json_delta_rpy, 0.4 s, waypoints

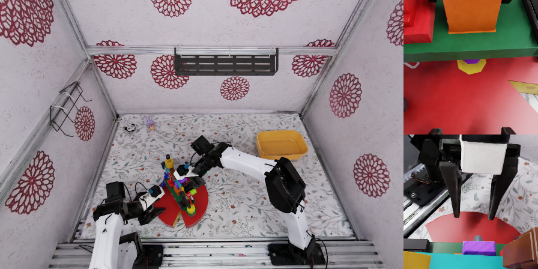R 214 141 146, -47 74 -48, 83 56 4, 41. L 163 225 90, 39 -66 -64, -86 -51 0, 45. Camera -129 61 885, 64 -1 -77, -1 -100 0

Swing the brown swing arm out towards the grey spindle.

{"right": {"position": {"x": 2.0, "y": -4.0, "z": 2.0}, "rotation": {"roll": -0.8, "pitch": 1.0, "yaw": -0.4}}, "left": {"position": {"x": 2.0, "y": 0.0, "z": 14.0}, "rotation": {"roll": 0.0, "pitch": 2.2, "yaw": 1.2}, "grip": 0.53}}
